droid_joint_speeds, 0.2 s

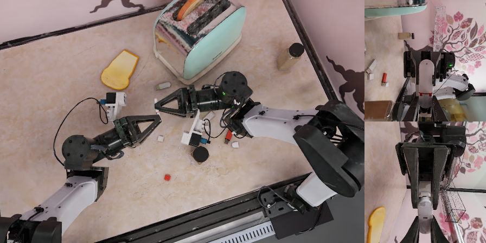R joints 25 109 45 64 -56 -94, 339 0 180, 17 99 0, -6 1 100, 16. L joints -22 106 36 72 59 -91, 309 24 178, 16 -99 1, -3 1 100, 15. Camera 164 7 750, 21 -8 -97, -30 -95 1

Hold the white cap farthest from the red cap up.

[-0.01, 0.01, -0.01, 0.08, -0.08, 0.08, 1.00, -0.01, -0.01, -0.01, -0.01, -0.09, 0.01, 1.00]
